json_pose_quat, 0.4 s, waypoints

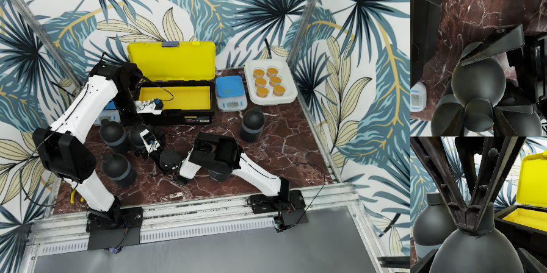R 288 192 132, 80 57 19, 58 -81 0, 85. L 291 196 193, -1 3 -100, -96 -27 1, 29. Camera -181 -28 852, 51 -4 -86, -10 -99 -2
{"right": {"position": [0.288, 0.192, 0.132], "rotation": [0.235, -0.606, -0.194, -0.735], "gripper": 0.085}, "left": {"position": [0.291, 0.196, 0.193], "rotation": [0.007, -0.797, 0.604, 0.013], "gripper": 0.029}}

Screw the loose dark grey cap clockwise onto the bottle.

{"right": {"position": [0.289, 0.192, 0.131], "gripper": 0.081}, "left": {"position": [0.290, 0.194, 0.193], "rotation": [0.004, -0.608, 0.794, -0.001], "gripper": 0.023}}
